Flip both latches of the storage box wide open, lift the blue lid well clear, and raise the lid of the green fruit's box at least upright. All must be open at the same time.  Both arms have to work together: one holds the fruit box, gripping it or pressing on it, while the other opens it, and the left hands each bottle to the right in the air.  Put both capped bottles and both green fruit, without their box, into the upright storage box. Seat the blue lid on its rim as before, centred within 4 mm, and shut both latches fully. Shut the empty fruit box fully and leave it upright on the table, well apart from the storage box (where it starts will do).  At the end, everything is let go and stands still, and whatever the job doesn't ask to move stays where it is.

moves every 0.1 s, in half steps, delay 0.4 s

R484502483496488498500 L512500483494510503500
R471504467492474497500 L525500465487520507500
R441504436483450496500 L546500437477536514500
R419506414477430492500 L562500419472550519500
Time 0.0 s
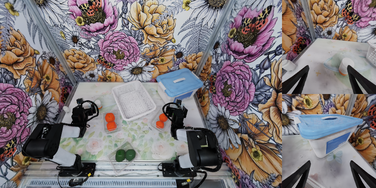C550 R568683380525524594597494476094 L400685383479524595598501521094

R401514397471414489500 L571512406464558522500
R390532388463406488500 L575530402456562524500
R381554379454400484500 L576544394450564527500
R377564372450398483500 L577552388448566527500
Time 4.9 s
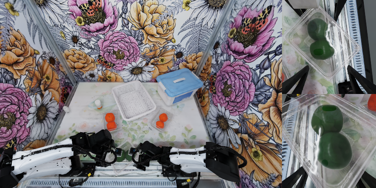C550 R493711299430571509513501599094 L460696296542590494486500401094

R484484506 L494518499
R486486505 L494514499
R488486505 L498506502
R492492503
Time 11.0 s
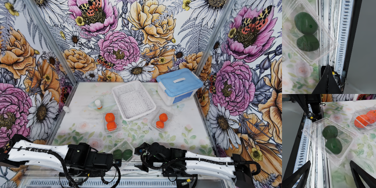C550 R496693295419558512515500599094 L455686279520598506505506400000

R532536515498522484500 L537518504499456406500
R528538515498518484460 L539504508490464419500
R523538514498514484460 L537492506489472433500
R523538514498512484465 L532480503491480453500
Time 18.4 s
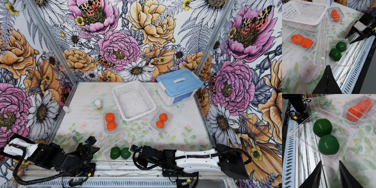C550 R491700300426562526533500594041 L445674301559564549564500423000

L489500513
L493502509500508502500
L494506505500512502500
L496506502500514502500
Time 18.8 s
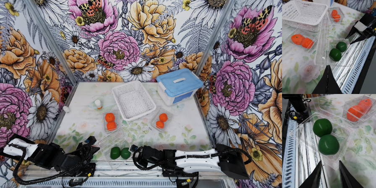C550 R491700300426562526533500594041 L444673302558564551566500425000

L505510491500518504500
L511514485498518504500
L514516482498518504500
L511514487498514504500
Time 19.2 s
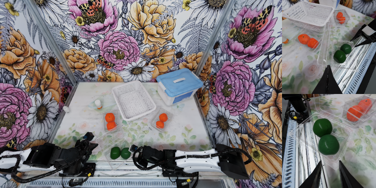C550 R491700300426562526533500594041 L441672306556563554570499429000

L509514489498510502500
L509514491498508502500
L507512493498506502500
L504506496
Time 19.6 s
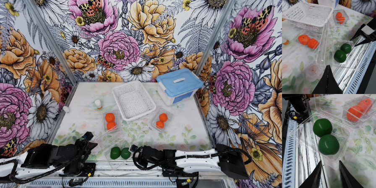C550 R491700300426562526533500594041 L441672306557563552568500426000

hold
hold
hold
hold
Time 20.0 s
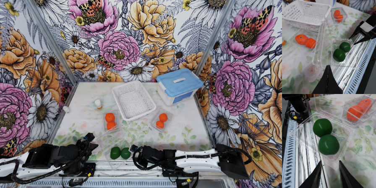C550 R491700300426562526533500594041 L442673305558564550565500424000

hold
R500496500 L498498496
R500490500 L497498492
R500486498 L494494484
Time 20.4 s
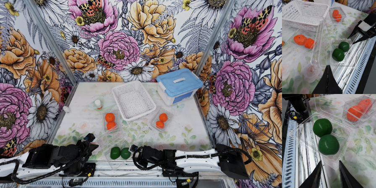C550 R491700300426562526533500594041 L443674304559564549564500423000

R500484498 L486492485500490502500
R496466500 L481484494502484502500
R492448503 L475474511504474500500
R489436509503502508460 L468442523506470497500
R478418516506504518460 L468412523508474497500
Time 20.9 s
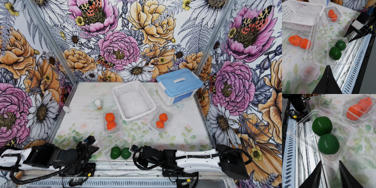C550 R492701300427563526533500594041 L444674300563565543557499418000

R497410549506514520482 L475412527510478495500
R520408576508524517500 L480434536512478497500
R538404595510530517500 L487462550512478499500
R544404594512526515500 L499470548512486501500
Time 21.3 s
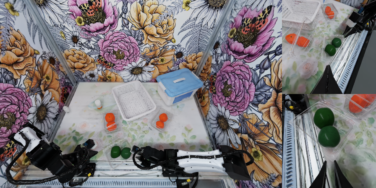C550 R496702299432570523533500595009 L444670295562567541557498418000

R547410590511522511500 L520470542510496499500
R547410588511520509500 L541474528508512501500
R547410588513518509500 L574476535508522503500
R547406592515518509500 L603480544509530505500
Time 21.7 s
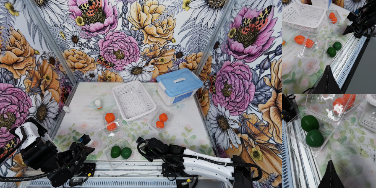C550 R504696310436569533547501588000 L442662298558566548566497425000

R548408596517516508500 L637480563512542515500
R548406598519516508500 L662482576512556523500
R550406601521516506500 L674478587517564524500
R551404603523516506500 L670460595522564516500
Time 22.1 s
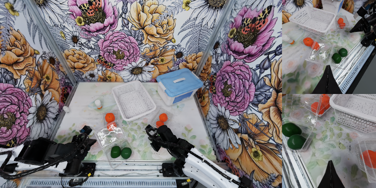C550 R516689323445571543563502578000 L444658308552565556574498433000

R555402609524518504500 L669452600529564505500
R557402611524518504500 L661452602532562501500
R562402614524520502500 L657458607538558498500
R566400616526522499500 L656466609542556498500
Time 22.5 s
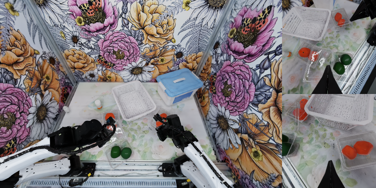C550 R530683338454574549576504565000 L468662324548575545558512419000

R568402618526522497500 L654470609546554495500
R572404617526524497500 L652470611550552495500
R574406617524526496500 L652470615558548492500
R576406617524526496500 L652470617561546492500
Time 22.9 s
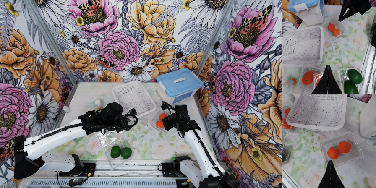C550 R541677352462575554585505553000 L491661340556572541533526409000

R580404617524528496500 L652472617570544495500
R586406618521532494500 L650474618576540496500
R588408616521534494500 L646476618586536497500
R590410614519536492500 L645480618590534499500
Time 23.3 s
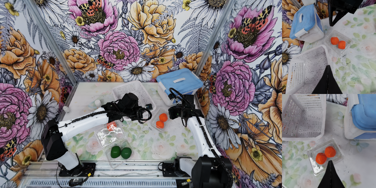C550 R550671364469575558591505542000 L511661356564564541514543411000

R585416602519534492500 L636482613597526504500
R580418597519532492500 L628484610601520510500
R568426580519528492500 L601484588590512511500
R561430570518526494500 L581484568577508510500
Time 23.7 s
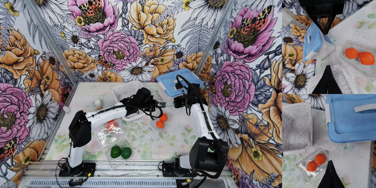C550 R562664379477575562595505529000 L534662374573549547497571430000

R548436556518520494500 L551488543555504509500
R539440546519516492500 L535488527539502504500
R530446537519512492500 L521494512522500502500
R525448532519510492500 L515498507512500501500
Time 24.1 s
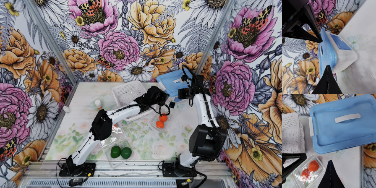C550 R571659390486575564598504517000 L553663390578529555488594468000

R523446534521508492500 L510506503506500499500
R523446534521508492500 L510510501
R521444534523506492500 L510514501
R521444534523506492500 L510516501
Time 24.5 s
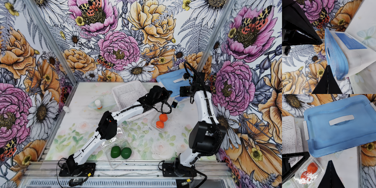C550 R574658392489576564599504512000 L557660395579520559484598488000

R519450532521506492500 L510514501
R515462527518504494500 L508510499
R508478517512502497500 L506500497
R505490510506500497500 L502492498
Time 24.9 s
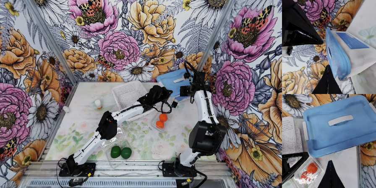C550 R575657393490576565599504511000 L558660395579519559484598490000

R500496504 L500490500
L498494500
hold
hold
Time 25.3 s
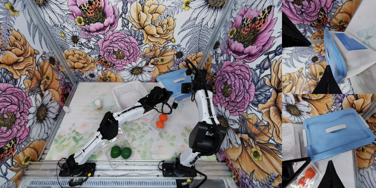C550 R577652396493571570600500509000 L559662395579519559484598489000

hold
hold
hold
hold
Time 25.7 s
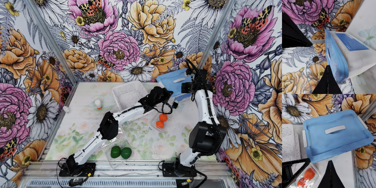C550 R577651397494570571600500509000 L559661395579518559485598490000

hold
L500518500
L504536500502500498500
R478506518496500500500 L504538500
R456512539492500503500 L502528500
R441516552488500503500 L504512500504500496500
R431522553486502503500 L502520500
R435524549484504502500 L502530498
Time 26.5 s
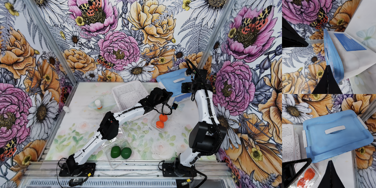C550 R577651397494570571600500509000 L559667395578519559484598489000

R438520544484506502500 L502536498
R440524544484508502500 L502536498
R440530542484508500500 L502536498495500507500
R443536538482508500500 L502538498495500509500
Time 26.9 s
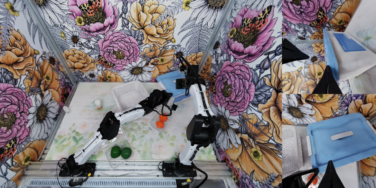C550 R567653408492573568599500511000 L559667395579514559488599492000

R449544533484506500500 L502536498495500509500
R458546526484506500500 L500536498495500509500
R468546517486506497500 L500538498495500509500
R471538515488506497500 L502536498495500509500
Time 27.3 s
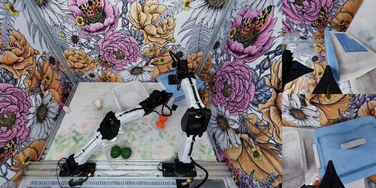C550 R556655418492575565599501511000 L559667395579513560490599493000

R477530508490504499500 L502536498495500509500
R486528501492504499500 L500536498495500509500
R494530497494504499500 L500534498495502507500
R495532494494504499500 L500534498495502507500
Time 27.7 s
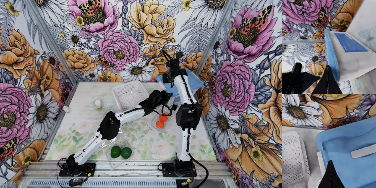C550 R550660423493578562599501511000 L559667395579512560490599493000

R495536494494504499500 L500534498495502507500
R494530497 L500532498495502509500
R494526499 L500532498495502509500
R494522497 L500532498495500509500
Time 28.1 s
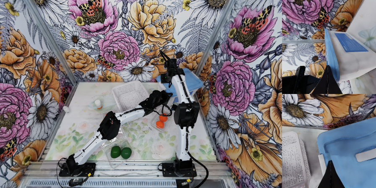C550 R548662424494579560600501510000 L559667396579512560490599493000

R494512497 L500530498495500509500
R494502497 L500528500495500507500
R493500493 L500526498495500507500
R493500491 L500526498495500507500
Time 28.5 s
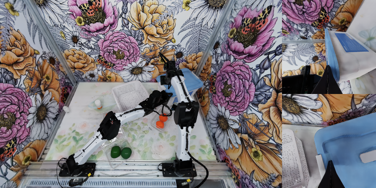C550 R548667424495581558600500509000 L559667396579512560490599494000

R493500491 L500524500495500507500
R493500491 L500524500495500507500
R493500491 L500524500494500505500
R493500489 L500524500495500507500
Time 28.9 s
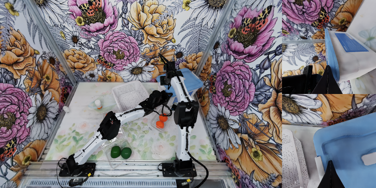C550 R548668425495581559600500509000 L559667396579512560490599494000

R495500490 L500524500495500507500
R497502490 L500524498494500505500
R499500494 L500524500494500505500
R499500494 L500524500496500504500
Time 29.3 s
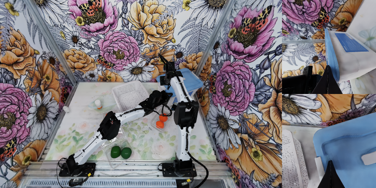C550 R548668425496580560600499507000 L559667396579512560490599494000

R500500496 L500524500496500504500
R500500496 L500524498496500504500
R500500496 L500524498494500505500
L500524500494500505500
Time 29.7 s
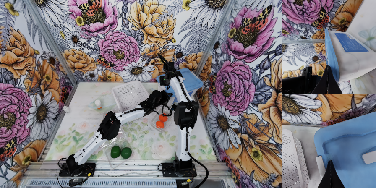C550 R548668424496580559600499507000 L559667396579512560490599494000

L500524500495500507500
L500524498495500507500
L500524498496500504500
L500524500494500505500
R500498500 L500524500494500505500
R500496500 L500524500496500504500
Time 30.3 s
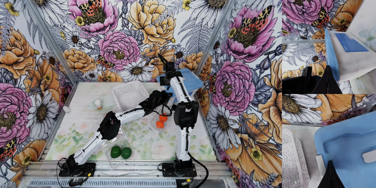C550 R548668424496581559600500508000 L559667396579512560490599494000

R496496500 L500524500495500507500
R492496499 L500524500494500505500
R486496499 L500524500494500505500
R482496498 L500524500496500504500
R480498496 L500524500496500504500
R480498496 L500524500495500507500
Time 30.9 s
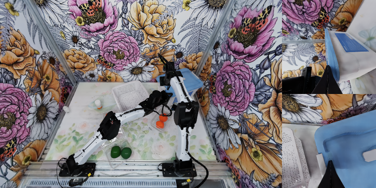C550 R548668423496581558600500508000 L559667396579512560490599494000

R482500498 L500524500494500505500
R486502501 L500524498494500505500
R492504503 L500524500496500504500
R496504504 L500524500496500504500
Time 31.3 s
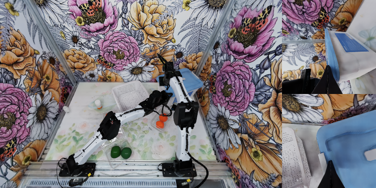C550 R546668422496581558600500508000 L559667396579512560490599494000

R499502506 L500524500494500505500
R499498508 L500524500494500505500
R499498506 L500524500496500504500
R499498506 L500524500496500504500
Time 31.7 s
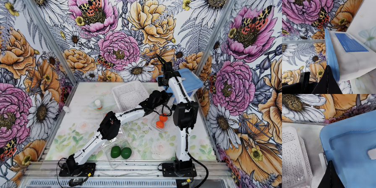C550 R544668421495582557600500508000 L559667396579512560490599494000

R501498506 L500524498494500505500
R501498506 L500524498496500504500
R500498504 L500524500494500505500
R500498504 L500524500494500505500
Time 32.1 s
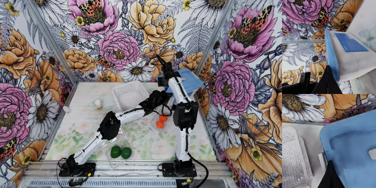C550 R544668422495581558600500508000 L559667396579512560490599494000

R500498504 L500522500496500504500
R500498504 L500524500494500505500
L500524500494500505500
L500524500495500507500
L500524500496500504500
L500524500494500505500
R494498499 L500524500494500505500
R487498495 L500524498494500505500
R483502494 L500524498494500505500
R481504492 L500524500494500505500
R485506489 L500524498494500505500
R487508487 L500524500494500505500
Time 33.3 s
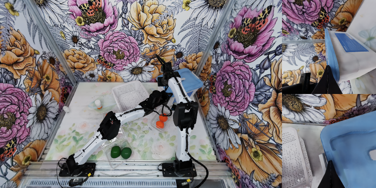C550 R543668422495581559600500508000 L559667396579512560490599494000

R489508487 L500524500496500504500
R491504487 L500524500496500504500
R497494490 L500524500494500505500
R501486492 L500524500494500505500
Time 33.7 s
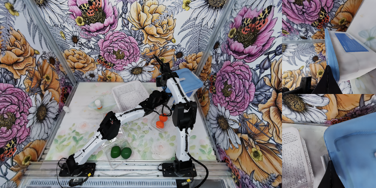C550 R540670422495581559600500509000 L559667396579512560490599494000

R503482494 L500524500494500505500
R503482494 L500524500494500505500
R503482494 L500524500494500505500
R503484494 L500524500494500505500
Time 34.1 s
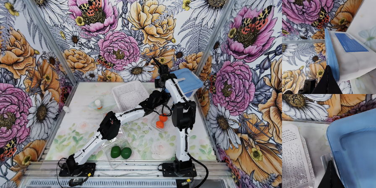C550 R539672421494582557600500509000 L559667396579512560490599494000

R502490496 L500524500494500505500
L500524498496500504500
R500506500 L500524500494500505500
R500508500 L500524500494500505500
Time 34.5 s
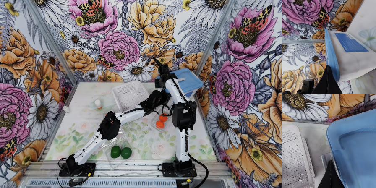C550 R539671421495581558600501509000 L559667396579512560490599494000

R500506500 L500524500494500505500
R500506500 L500524500495500507500
R500506500 L500524500494500505500
R500506500 L500524500494500505500
R500506500 L500524500496500504500
L500524500494500505500
L500524500494500505500
L500524500494500505500
R500490502 L500524498496500504500
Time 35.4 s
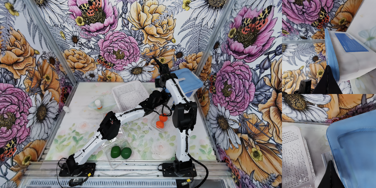C550 R539670420495581559600500508000 L559667396579512560490599494000

R500480500 L500524500494500505500
R504462502 L500524500494500505500
R510450503 L500524500494500505500
R537456510502502502500 L500524498494500505500
R564478514500504502500 L500524498494500505500
R580500512498504502500 L500524500494500505500
R592500519500504502500 L500524500494500505500
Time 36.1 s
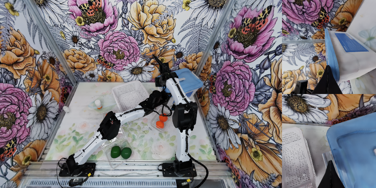C550 R539665420495579561600500508000 L559667396579512560490599494000

R589494523504502504500 L500524500494500505500
R583490528508500503500 L500524498494500505500
R555496523506498503500 L500524500494500505500
R555500529508498501500 L500524498494500505500
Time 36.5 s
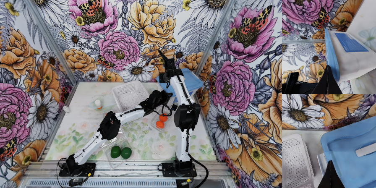C550 R547658422497577564600501504000 L559667396579512560490599494000

R561500532508498501500 L500524498494500505500
R576498539512498503500 L500524500494500505500
R565500532510498503500 L500524500494500505500
R571502531510500501500 L500524500496500504500
